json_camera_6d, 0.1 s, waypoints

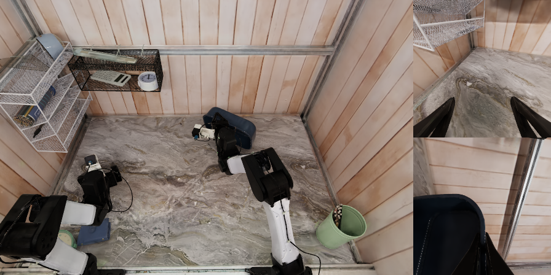R 46 -92 993, -13 -80 59, -6 -59 -81, 5. L -416 125 923, -35 -47 81, 93 -28 24, 86. Camera 883, 0 -64 -77
{"right": {"position": [0.046, -0.092, 0.993], "rotation": [-0.990, 0.139, -0.024, -0.063, -0.587, -0.807], "gripper": 0.005}, "left": {"position": [-0.416, 0.125, 0.923], "rotation": [-0.108, -0.836, -0.537, 0.929, -0.277, 0.245], "gripper": 0.086}}

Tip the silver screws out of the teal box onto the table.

{"right": {"position": [0.059, -0.118, 0.996], "rotation": [-0.992, 0.065, -0.107, 0.033, -0.690, -0.723], "gripper": 0.000}, "left": {"position": [-0.416, 0.124, 0.922], "rotation": [-0.108, -0.836, -0.538, 0.929, -0.277, 0.244], "gripper": 0.086}}
